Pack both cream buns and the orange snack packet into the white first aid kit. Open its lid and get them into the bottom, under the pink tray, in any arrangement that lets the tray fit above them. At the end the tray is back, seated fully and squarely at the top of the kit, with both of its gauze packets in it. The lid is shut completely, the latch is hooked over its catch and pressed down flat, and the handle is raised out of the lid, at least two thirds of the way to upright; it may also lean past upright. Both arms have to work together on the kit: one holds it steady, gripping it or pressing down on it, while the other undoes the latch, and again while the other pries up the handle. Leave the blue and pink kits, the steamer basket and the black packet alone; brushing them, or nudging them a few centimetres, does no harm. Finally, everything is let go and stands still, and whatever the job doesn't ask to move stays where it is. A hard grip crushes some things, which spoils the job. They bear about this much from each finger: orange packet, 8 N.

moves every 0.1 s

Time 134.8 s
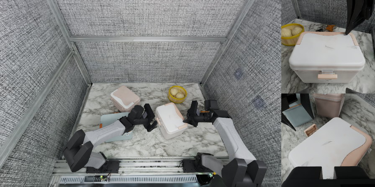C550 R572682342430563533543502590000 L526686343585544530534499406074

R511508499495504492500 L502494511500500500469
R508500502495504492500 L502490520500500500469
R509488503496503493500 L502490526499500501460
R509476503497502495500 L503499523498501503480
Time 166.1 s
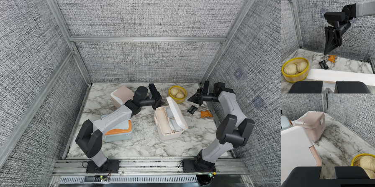C550 R585669379417539539545506589000 L541658361594520527528497404000

R489455509497508495500 L481525493
R490461505498507496500 L484520496
R489460505498508496500 L490518498
R489459506497509495500 L496515499503501498500
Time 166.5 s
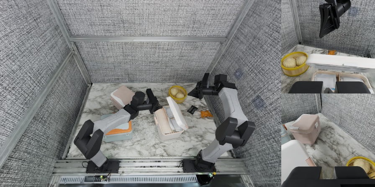C550 R583658383422544544551505586000 L538666360594520527528498404000

R487454509497511495500 L498522499
R489466507497509497500 L498522499
R490472508496510497500 L507516501
R489474509494512497500 L516509504
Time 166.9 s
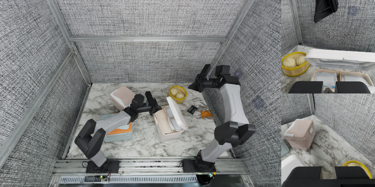C550 R580644386428548551559501581000 L538671360595519527527499404000

R487467513496513497500 L523502506
R489474509496511498500 L521494507
R494488505496508499500 L524479509
R497501502496505500500 L527472511
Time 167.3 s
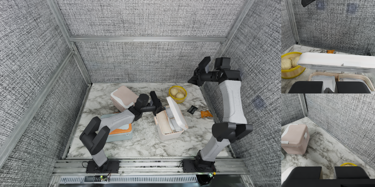C550 R578635389435550557566500575000 L545671360595521524525498403000

R497505501496503501500 L534468512
R496504500 L537468512
R495504500 L538475513
R494503500 L539479513
